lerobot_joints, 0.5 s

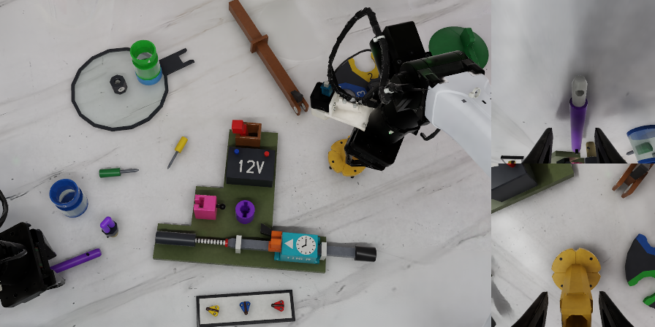R joints 13 108 82 -55 -11 -49, 363 -178 78, 9 22 -97, 90 -44 -2, 49. L joints 16 71 32 -47 18 -97, 182 301 29, 14 -28 -95, 93 37 3, 39. Camera -10 16 853, 41 -1 -91, -1 -100 1
{"right_j1.pos": 13.5, "right_j2.pos": 108.0, "right_j3.pos": 81.6, "right_j4.pos": -54.7, "right_j5.pos": -11.1, "right_j6.pos": -49.0, "right_grip.pos": 53, "left_j1.pos": 16.0, "left_j2.pos": 70.7, "left_j3.pos": 31.9, "left_j4.pos": -47.4, "left_j5.pos": 17.5, "left_j6.pos": -97.1, "left_grip.pos": 42}

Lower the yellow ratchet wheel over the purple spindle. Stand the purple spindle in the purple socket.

{"right_j1.pos": 14.0, "right_j2.pos": 108.7, "right_j3.pos": 80.8, "right_j4.pos": -51.9, "right_j5.pos": -11.1, "right_j6.pos": -49.2, "right_grip.pos": 54, "left_j1.pos": 15.1, "left_j2.pos": 72.2, "left_j3.pos": 30.6, "left_j4.pos": -43.9, "left_j5.pos": 17.0, "left_j6.pos": -98.1, "left_grip.pos": 41}
